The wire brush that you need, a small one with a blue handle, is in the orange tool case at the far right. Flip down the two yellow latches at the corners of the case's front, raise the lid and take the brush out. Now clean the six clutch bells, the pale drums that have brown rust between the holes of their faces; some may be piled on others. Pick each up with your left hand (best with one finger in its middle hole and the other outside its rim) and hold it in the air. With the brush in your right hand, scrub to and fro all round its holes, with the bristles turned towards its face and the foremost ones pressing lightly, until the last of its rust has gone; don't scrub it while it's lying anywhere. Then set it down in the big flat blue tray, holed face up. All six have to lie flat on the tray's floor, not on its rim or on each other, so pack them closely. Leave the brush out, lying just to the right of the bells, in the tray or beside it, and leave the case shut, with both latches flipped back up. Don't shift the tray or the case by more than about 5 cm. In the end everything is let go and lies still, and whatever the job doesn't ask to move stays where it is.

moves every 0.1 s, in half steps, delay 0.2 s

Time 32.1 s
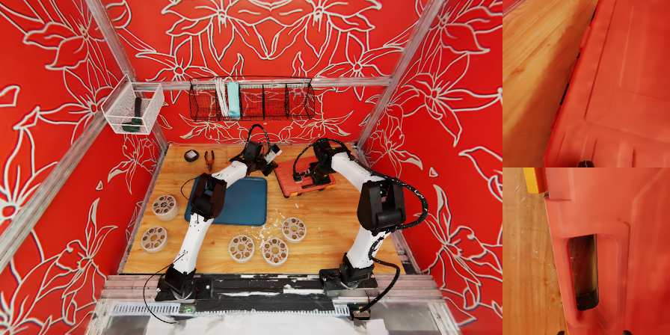C551 R570693385498596527484473595034 L529702412574556536546496411002

R504564480482488500500 L511386483499476457540
R498556480483490502500 L515380491497470451529
R496544486487494503500 L521370494496468448521
R496538486489494504500 L525362495499468445507
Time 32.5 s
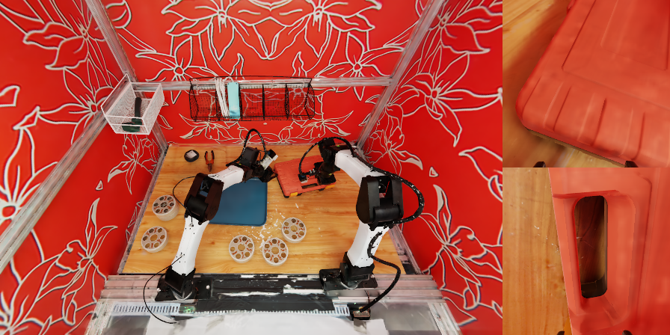C551 R575697385499598522482479596034 L525705405574558535553483417056

R496536486489494504500 L523358506507476454500
R497538485487494503500 L522360508507474454500
R496532486489496501500 L519364505504472451500
R498522490493498502500 L518370494499468448500
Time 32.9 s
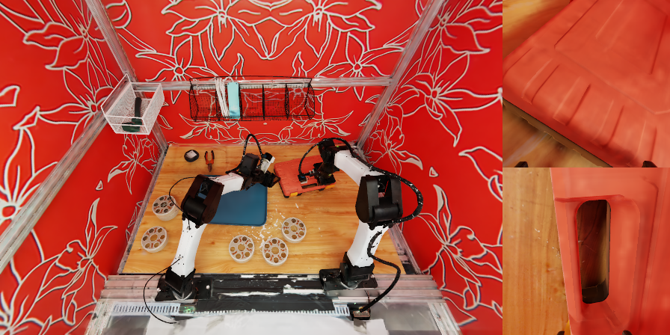C551 R574699385498598520480480596034 L527704400576552540562464430069

R499508494 L519372490496468445500
L519368492496466445500
R502496501 L518364494497466443500
R502496501 L517362496496464442500
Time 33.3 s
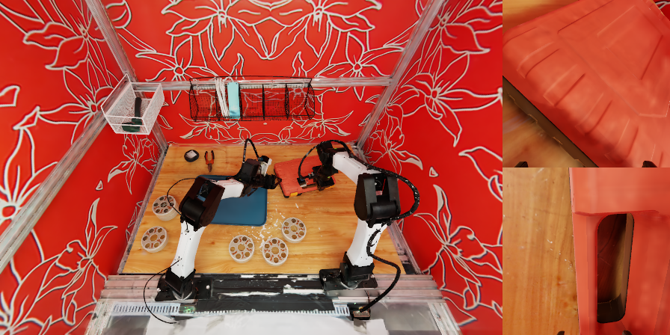C551 R574702384497599517479483596034 L527705394575548545566447447069

R502496501 L517366496496464442500
R502496501 L515368494494464441500
R502496501 L514370493494464441500
L514372493494464441500
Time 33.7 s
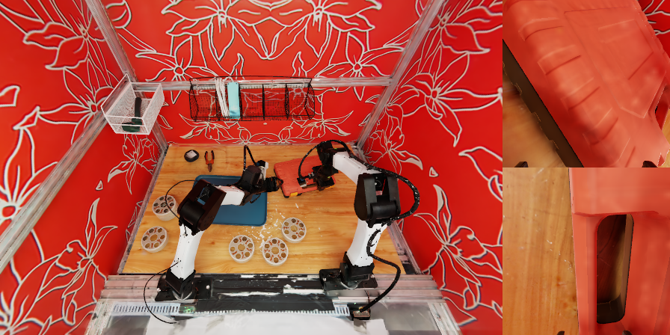C551 R574702384497599517479483596034 L528704390574544551565433464069

L514370493494464441500
L512372492494464441500
L509374492493464440500
L509376492493462440500
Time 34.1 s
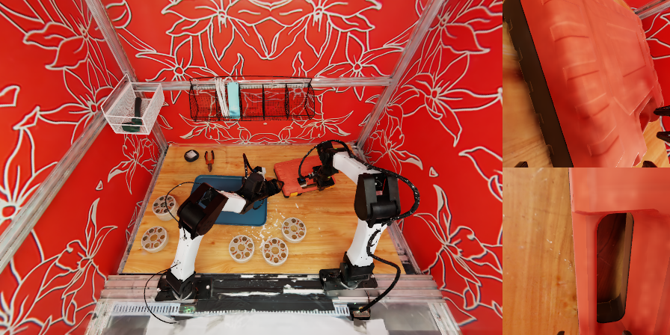C551 R574702384497599517479483596034 L529704385571541557558420485069

L509378492491462438500
L509380489491462438500
L506380489490462437500
L505382491492464441500
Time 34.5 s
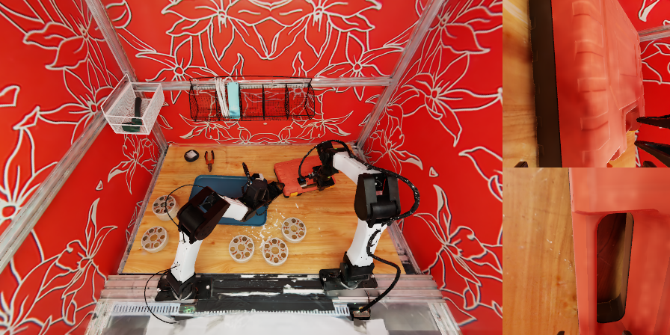C551 R574702384497599517479483596034 L530703380567539564546411506069

L504384495495466444500
L504388498496470448500
L503392505503478456500
L502394504503480458500
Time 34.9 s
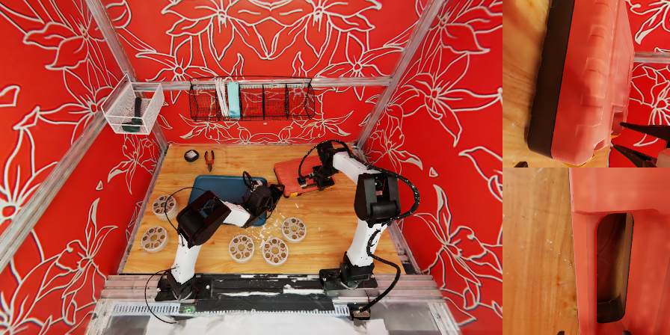C551 R574702384497599517479483596034 L531701375561537570528407525069

L503396503503480458500
L505396497502480457500
L508400494502482460500
L506404499505486465500
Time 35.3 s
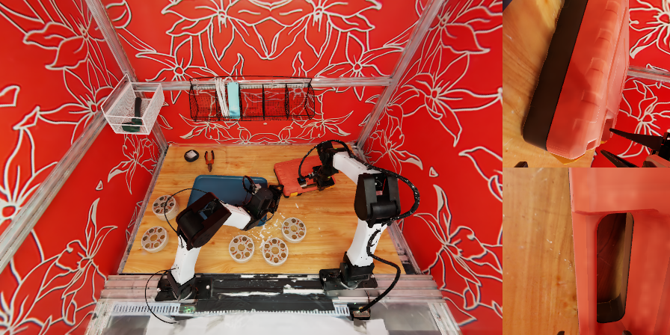C551 R574702384497599517479483596034 L530700373558537573518407532069

L502406507510490469500
L502408510512492473500
L502408510513494477500
L505406509515496476500
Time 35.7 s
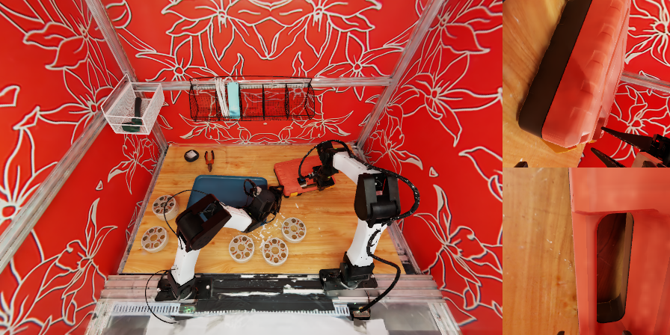C551 R574702384497599517479483596034 L530700372556536574512408536069

L505408509515496479500
L506414508514498480500
L505434507511498483500
L505462504506500489500
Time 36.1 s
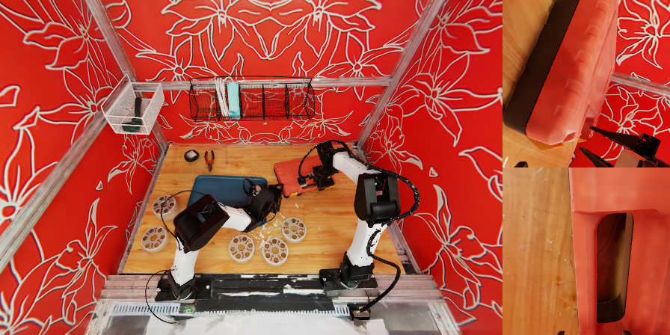C551 R574702384497599517479483596034 L530695373556532576507406534069

L503486503
L504498501
hold
hold
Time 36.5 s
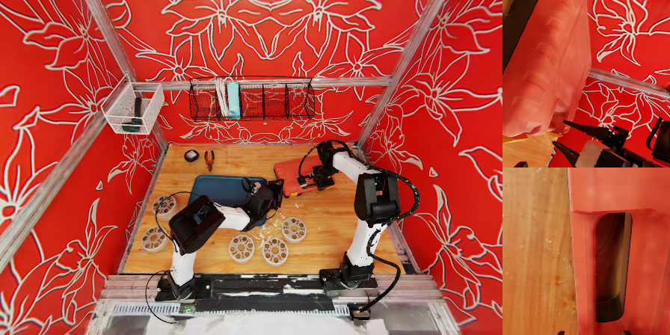C551 R574702384497598517479483596034 L531688373558526578501405531069

hold
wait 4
L500504500
L500504500
L500504500
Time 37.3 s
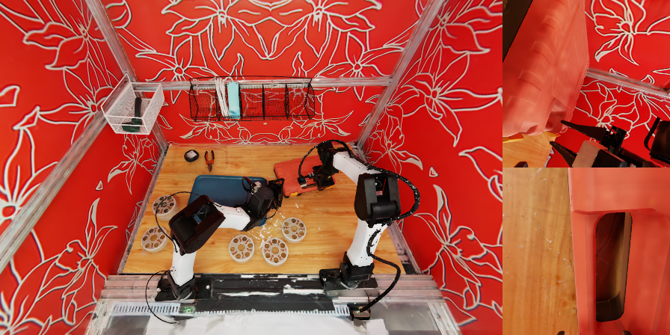C551 R574702384497598517479483596034 L531688374558525578501405531069

L500504500
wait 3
R502510501 L500504500
R502516501
R503522503 L501504498
R503522503 L500504497
R503528500 L498504499
R503536497 L497504500
R504542495 L498504499
R504542495
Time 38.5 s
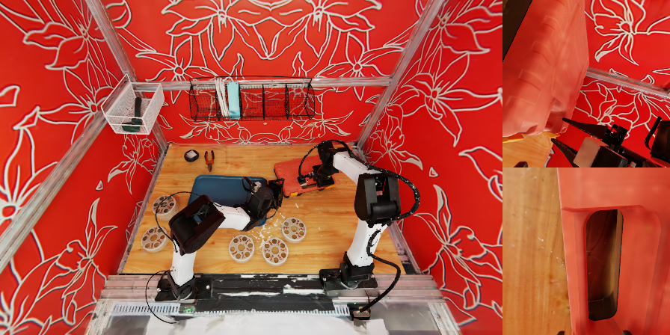C551 R574702385497598519480481596034 L531688374558526578501405531069

R504538495
R502536494494500498500
R502536491494500498500
R502536491491500498500
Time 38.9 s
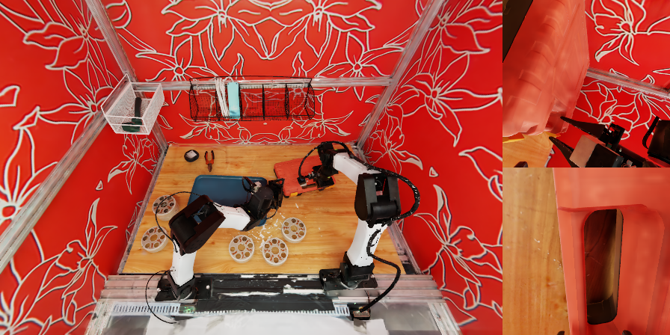C551 R574703386497598520480479596034 L531688374558526578501405531069

R500534490491498498500
R502534491493498499500
R502530491493500499500
R501524493
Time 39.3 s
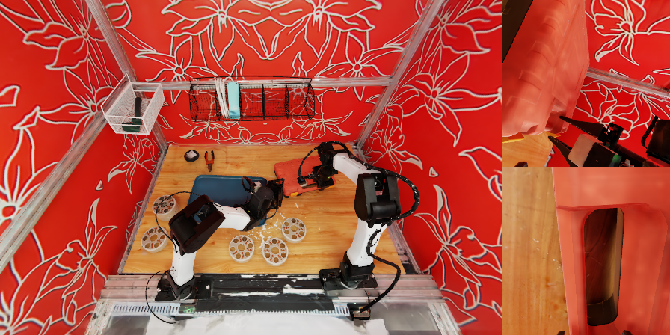C551 R574704386497598520480480596034 L531688374558526578501405531069

R500512497
hold
hold
R500498500500500500476 L500508500
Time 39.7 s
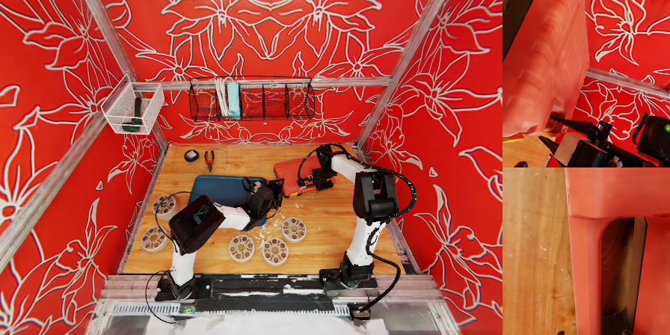C551 R574707385497599517480483596034 L531688374558526578501405531069

R500498500500500500476 L503514500
R500488497491500498486 L504520501
R500476500487500497500 L506526502
R499462502480500496500 L506528502
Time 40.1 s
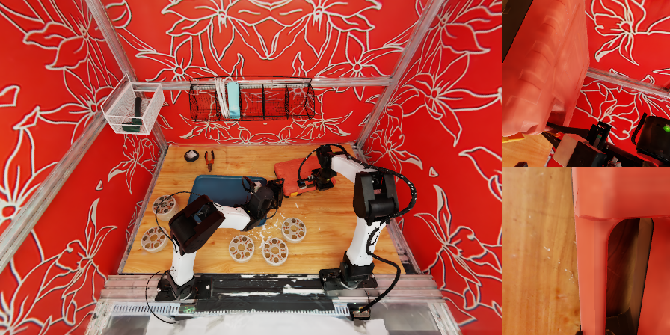C551 R575708384498599516479484596013 L531688374558526578501405531069

R500454503478502495500 L507522501
R502452501481502495507 L507514501
R503458500484502494500 L507508501
R503464500487502494500 L508508499
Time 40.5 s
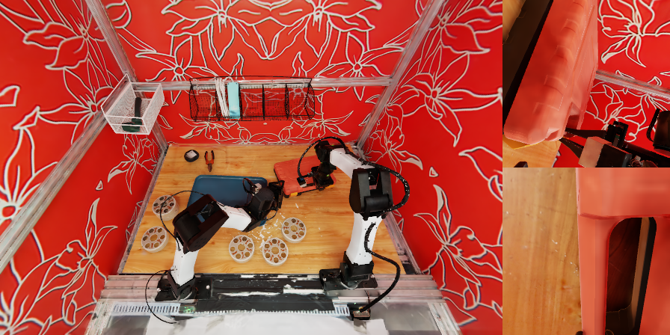C551 R575705384499600505478495597013 L531692374557527577502405532069

R502466504488504495500 L508510499
R502466504489504494500 L508512499
R502466504489504494500 L507512501
R502470504492504494500 L507510501
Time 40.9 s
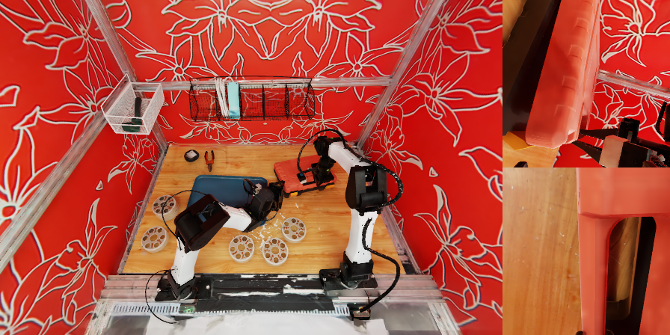C551 R574701385500600496478504597013 L532693374558527577502405532069

R502476504495504496500 L507506501
R503482503 L507504501
R503484503 L507502501
R503484503 L507502501
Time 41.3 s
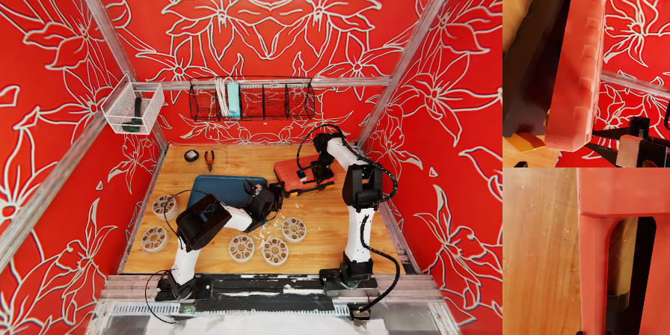C551 R574699385501600492478508597013 L532694374558527577502405532069

R502486501 L506502499
R502486501 L504498501
R502488501 L503494503
R503488503 L500494503
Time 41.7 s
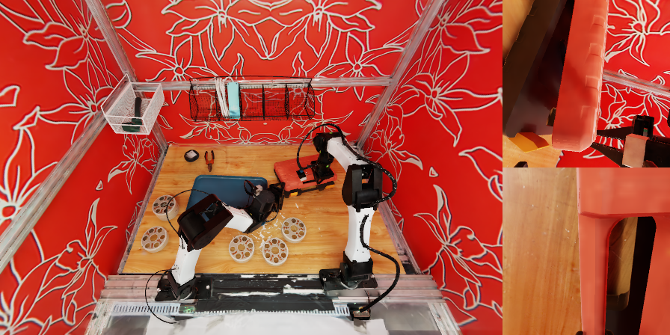C551 R574698385501600492478508597013 L533695374558527577502405531069

R502492504 L500496503
R502494504
R502498504
hold
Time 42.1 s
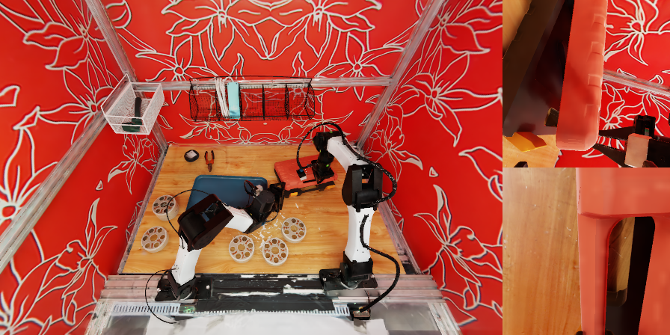C551 R574697385501600491479509597013 L533694374558526577502405531069

hold
hold
hold
hold
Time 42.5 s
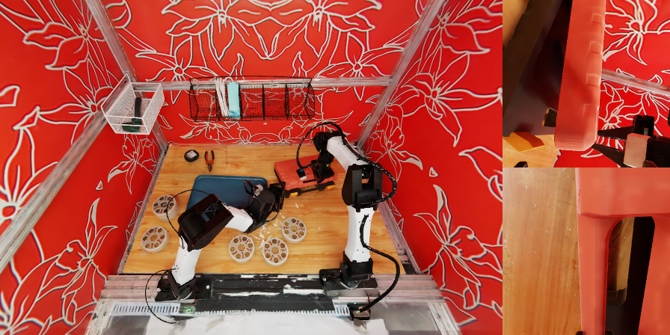C551 R574697385501600492480509598013 L533694374558526577501405531069

L505512507
L511522512
L519526518
L519526521
L521512525
L520504527
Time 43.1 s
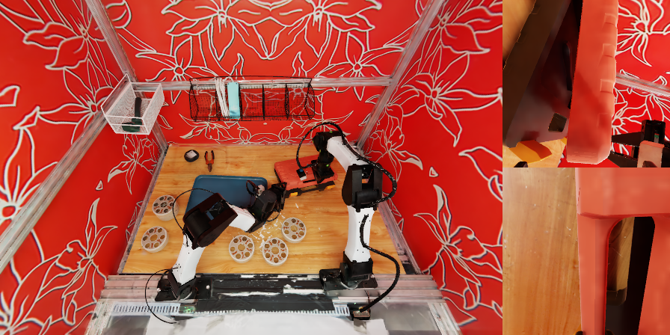C551 R574697385502600492480509598013 L536698376558527577502405531069

L520500529
L519506531
L516508534
L512510536496500507500
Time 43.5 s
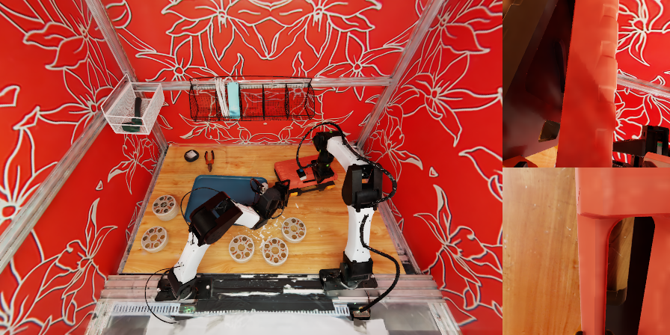C551 R574697385502600492480509598013 L540697380558523578499404529069

L506496531496500507500
L504484527498500506500
R499500502501498498531 L497492516498500506500
R500500500501498498531 L495500509498502506500
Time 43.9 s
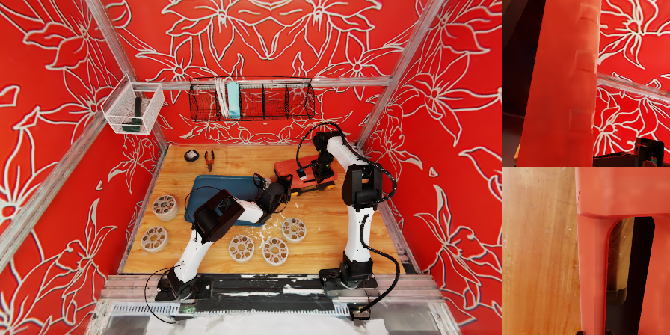C551 R574697385502600492480509598013 L543694386558523578498404529069

R497498495499498502518 L493502505498502506500
R493498486493498505500 L493498505
R492498488495498506500 L493496505
R492498488495498506500 L495492506
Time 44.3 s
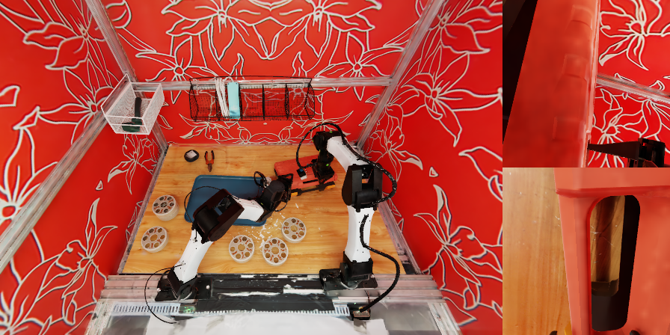C551 R576697387505600495480506598043 L543695386558525578500405531069

R492498488495498506485 L495490506
R493498489496498505485 L495488506
R494482492505498504491 L496486505
R497466495512498505500 L498484506
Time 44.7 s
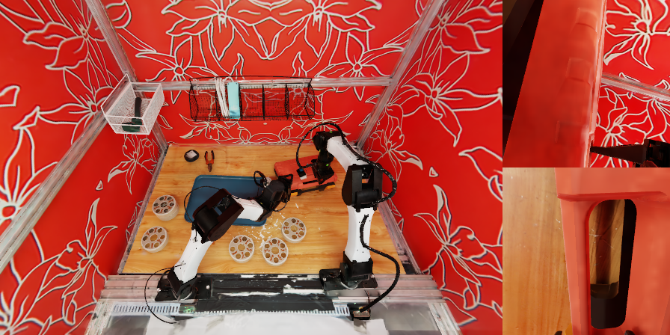C551 R575697387503600494480506598029 L543697386558527577503405532069

R498460499528498507500 L499484504
R498464506541498510500 L499484504
R498480512546498510515 L499484504
R497492523552498509515 L499484504
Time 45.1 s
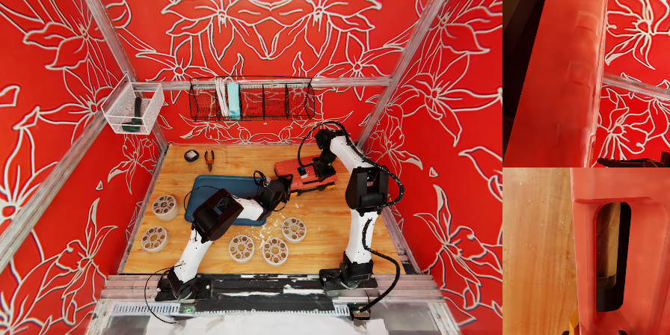C551 R574692385501600502480498598029 L543697386558527576503405532069

R499500533556498510509 L499484504
R501502537556500510500 L499484504
R500498544561500511500 L497486503
R498492550564500511500 L499486502
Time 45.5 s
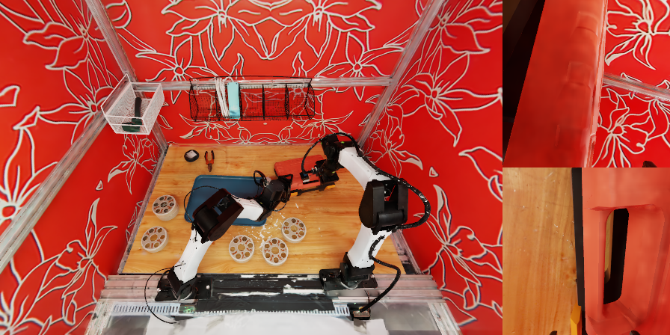C551 R574690381495597525480474595043 L543697386558528577503405532069

R497496547564500511500 L500488500
R497496547564500511500 L500488500
R499496546565500512500 L500492500
R499494546566500511500 L500496500
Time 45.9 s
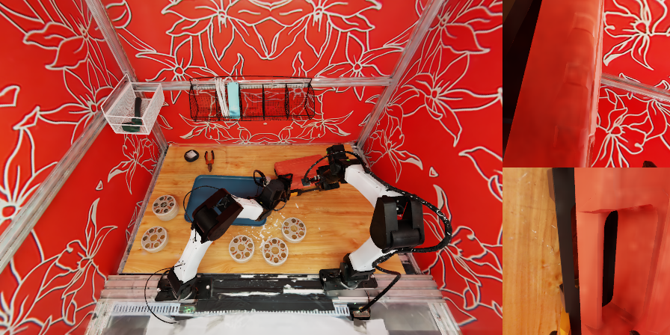C551 R574692381490587548482451585043 L543696386558527577503405531069

R499492548568500512500
R498486550571500512500
R498482556572500513500
R497476557574500511500
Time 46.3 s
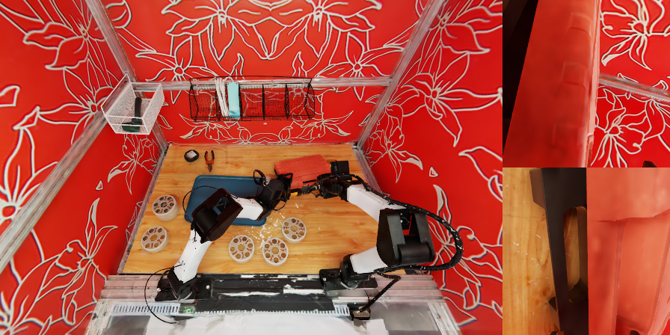C551 R574697381486575564485434574043 L543695387558526577502405531069

R498464556560502508500
R498466550548502508500
R501470543539504509500
R500486531532504508500
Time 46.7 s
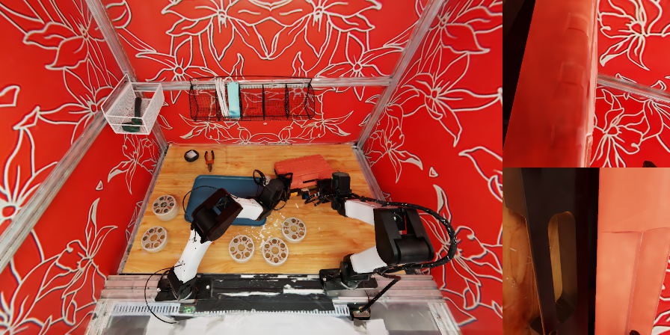C551 R573699384482558580487418556043 L543695387558526577502405530069

R502502523525504508500 L503502497
R502504520525504508500 L501504498
R502494520522504508500
R503488515519504505500
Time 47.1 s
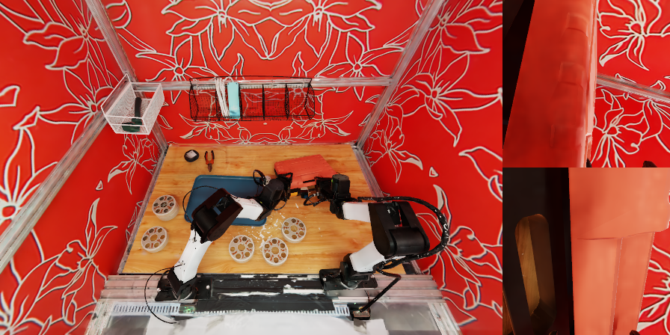C551 R573700387481548586489412546043 L543695387558526577502405530069

R503482515515504504500
R505488512512504505500
R505494509509504505500
R504494508507504504500
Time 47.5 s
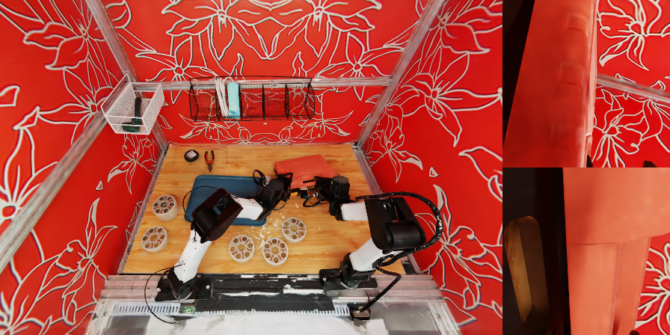C551 R572699388481544588490410543043 L543695387558526577502405530069

R505496507507504504500
R505496504506502502500
R505496504
R503496503
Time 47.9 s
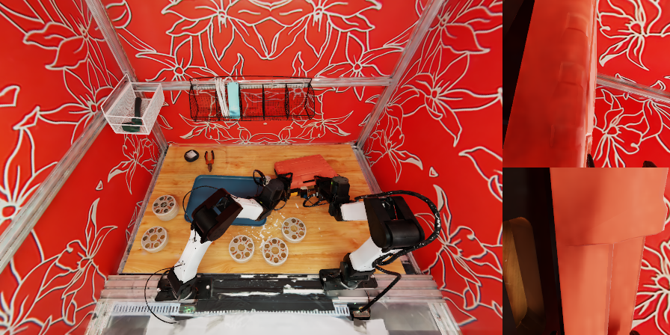C551 R573699388481541589492409540043 L543695387558526577502405530069

hold
hold
hold
hold
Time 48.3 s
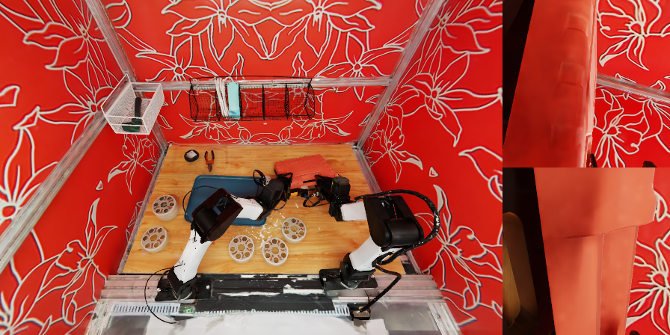C551 R573698389481539590492408538043 L543695387558526577502405530069

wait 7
R499494504
R497484510496500499500
R497476513 L499512492
R496460520 L497524487
R498448522 L479520462
R496446520 L462518440
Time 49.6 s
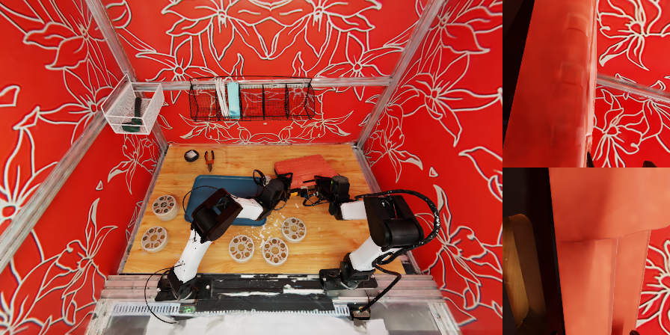C551 R573699389481543588492410543043 L542694387558525578501405530069

R497454516 L461516444
R493432531506502499500 L462494440
R489408545507502498500 L460486436
R487402547510502498500 L460500441
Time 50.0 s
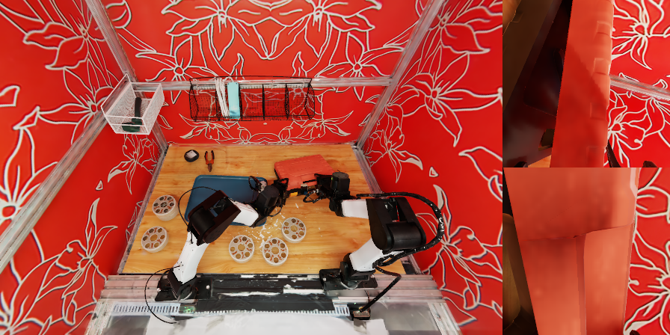C551 R573698390481547586492412547043 L537695380558524578501404529069

R481386554511502499500 L473480483480496496500
R475386555507502498500 L483458520465496489500
R472386565501502498500 L489440538453496485500
R470388571498502499500 L488434549444498483500
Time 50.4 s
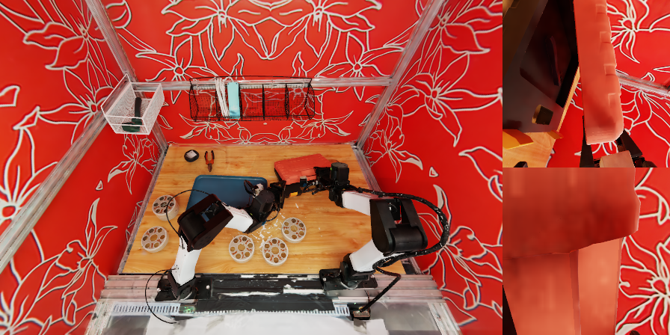C551 R571690396482549585491413548043 L533691374559523578498405530069

R471410572493502499500 L488482527451500493500
R472434568487502497500 L491536498459504505500
R480462543488502498500 L493576476466506513500
R481466542491502498500 L496576476473506514500
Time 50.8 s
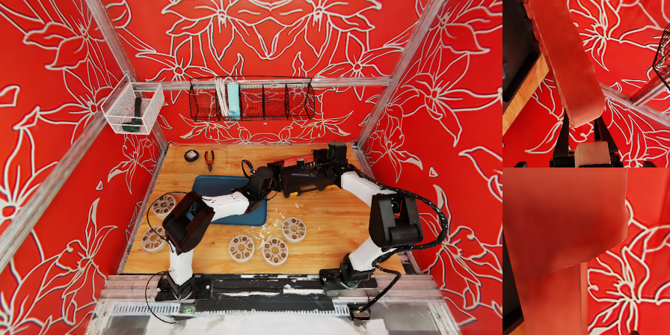C551 R567672410482550585490413549043 L532671385560525576482411543070

R482466547491502498500 L498562480480504512500
R479458563498502499500 L497554482483504512500
R478458567 L496548486485502511500
R484472541 L496540489490502510500
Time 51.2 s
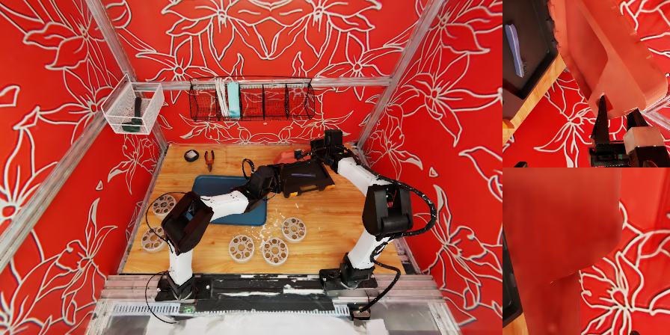C551 R565668419483553583489415552043 L532676383560532573485414549070

R484476538504502501500 L498528493495500506500
R485476537507502501500 L498516499
R485476534507502501500 L499508502
R485478534507502501500 L500504503
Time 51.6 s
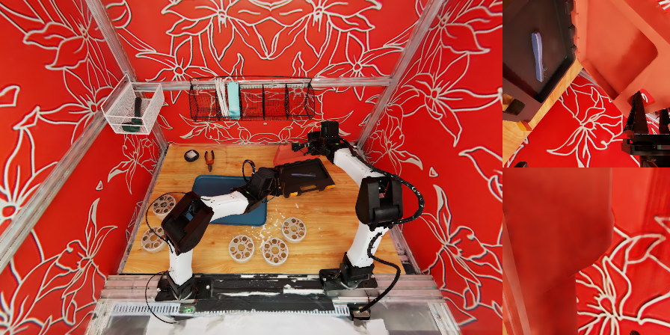C551 R564666425483553583490415552043 L531680381559537571488416553070

R485480531507502501500 L500504503
R486480533507502501500 L500504503
R486480530507500501500
R487480523506500499500
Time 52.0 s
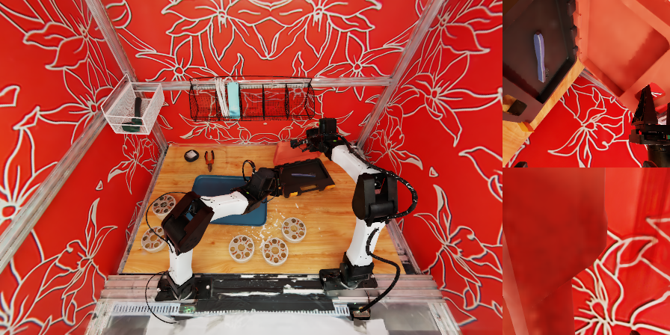C551 R563666429483552584490414551043 L531680381559537571488416553070

R489482514
R489484507 L502496501
R491486498 L502494501
R492488494
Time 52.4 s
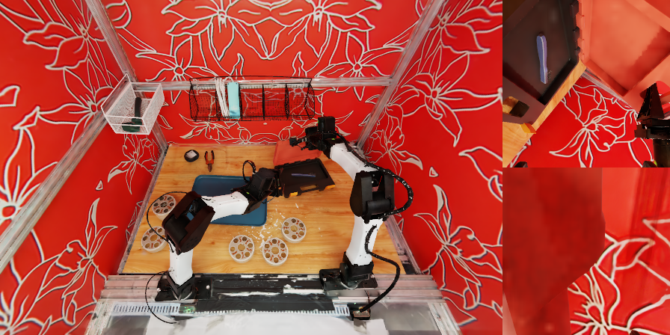C551 R563666432482551584490414550043 L531681382559538571489416554070

R492490491
R492490491
R493490489
R492490488
